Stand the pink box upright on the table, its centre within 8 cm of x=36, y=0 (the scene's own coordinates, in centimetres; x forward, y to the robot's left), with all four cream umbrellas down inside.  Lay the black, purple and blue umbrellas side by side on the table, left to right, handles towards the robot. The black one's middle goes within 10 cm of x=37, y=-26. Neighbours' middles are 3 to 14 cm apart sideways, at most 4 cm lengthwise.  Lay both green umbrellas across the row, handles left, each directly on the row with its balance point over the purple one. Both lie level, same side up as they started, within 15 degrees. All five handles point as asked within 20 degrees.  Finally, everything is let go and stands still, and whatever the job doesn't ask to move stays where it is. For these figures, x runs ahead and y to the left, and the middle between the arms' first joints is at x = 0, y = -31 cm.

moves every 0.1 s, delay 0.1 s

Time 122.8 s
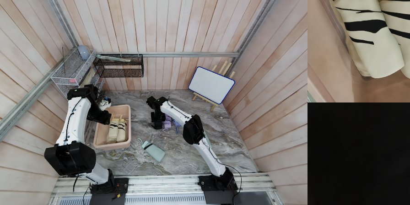C551 R508695363498600508600501508046 L425647334498600507596504471065

R500501508504502498490
R499500506503501499490
R499500504
hold
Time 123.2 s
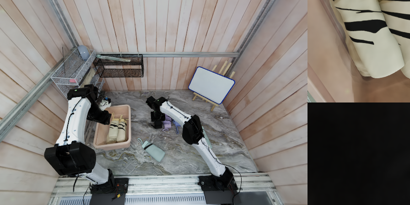C551 R507696365500599511600499507046 L425647334498600507596504471065

hold
hold
R500499500501500500520
R500498500501500500520
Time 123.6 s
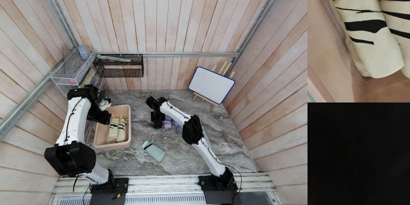C551 R508696365501599511600499507047 L425647334498600507596504471065

R500498500500500500518
R500499498
R500499498
R500499497
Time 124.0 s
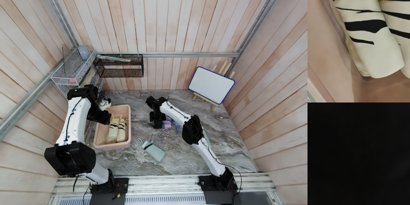C551 R507696365500599513600499506065 L425647334498600507596504471065

R500499498
R500499498
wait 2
R500502498
hold
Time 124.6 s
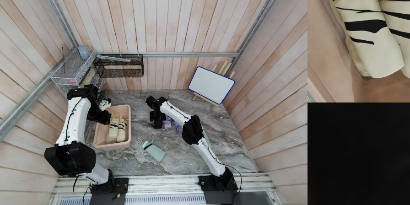C551 R507695365500599513600499506065 L425647334498600507596504471065

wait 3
R501489498500500501500
R501477497501500501500
R508457492502500502500
R514437489504500503500
R531428482505500504500
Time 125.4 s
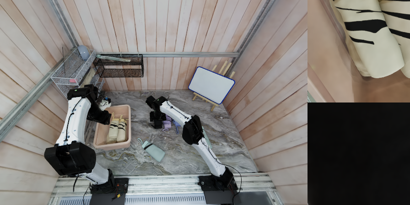C551 R508693364501599511600498507065 L425647334498600507596504471065

R545426477505500504500
R558436473505500503500
R562447477506500503500
R567461477507499503500
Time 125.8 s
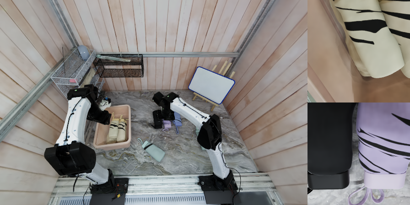C551 R522673352500599512600499506065 L425647334498600507596504471065

R567469476508498502500
R567475474509498502500
R567478475511497503500
R569484475512497502500
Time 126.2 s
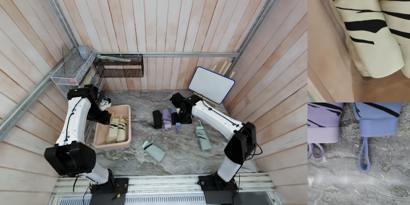C551 R545664341500599514600500505065 L425647334498600507596504471065

R570488475513497501500
R568491475513496501500
R567493475512495500500
R559495478511494500500
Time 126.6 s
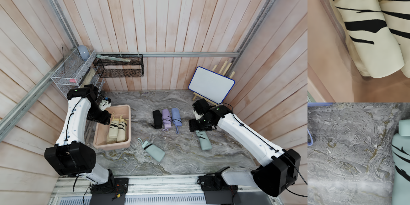C551 R569662330499598522600501503065 L425647334498600507596504471065

R551496480510493500500
R536498486508493500500
R525498490507492500500
R511499497505493500500
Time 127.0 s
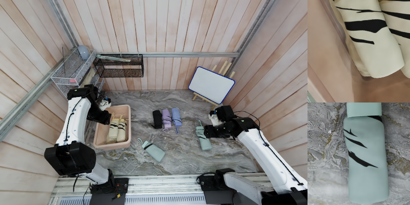C551 R586660322499596529600500502065 L425647334498600507596504471065

R504499500504494500500
R501499502503495500500
R501499502503497500500
R501499502503498500500
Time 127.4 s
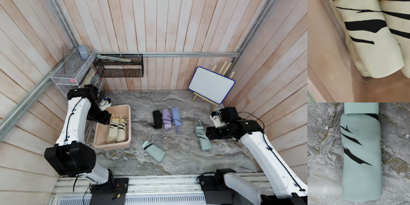C551 R588660321498595530600500507065 L425647334498600507596504471065

R501499502503499500500
R501499503503499500500
R501498503
R501499503
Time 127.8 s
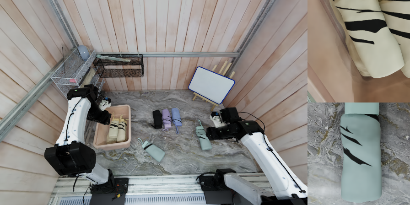C551 R588660321498595531600500508065 L425647334498600507596504471065

hold
hold
hold
hold
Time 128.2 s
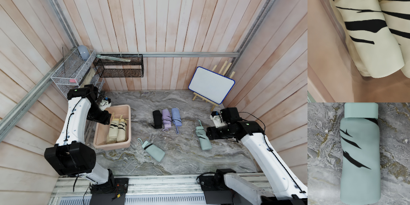C551 R588660322497595533600500509065 L425647334498600507596504471065

hold
R500512502501500501516
R500524505503500501516
R500544510505500501508
R499553517508499501500
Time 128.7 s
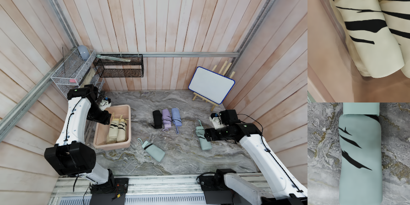C551 R588666321497595532600500509080 L425647334498600507596504471065

R499554524509499501500
R498549531509499500500
R498539534509500500500
R498533532509500500500
